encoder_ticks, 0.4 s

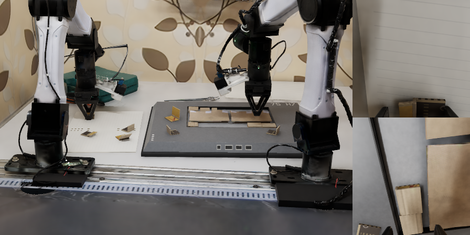R joints 26 91 63 -57 3 -62, 259 -185 82, 7 -1 -100, 100 -3 7, 35. L joints -1 110 69 -46 -1 77, 352 309 17, 7 2 -100, -97 -22 -7, 49. Camera -973 -93 534, 93 10 -37, 10 -99 0
2346,3088,2760,1395,2086,1337,35,2041,3297,2836,1520,2038,2924,49

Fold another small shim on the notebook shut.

2375,3101,2812,1235,2153,1587,43,2029,3246,2751,1597,2022,2906,31
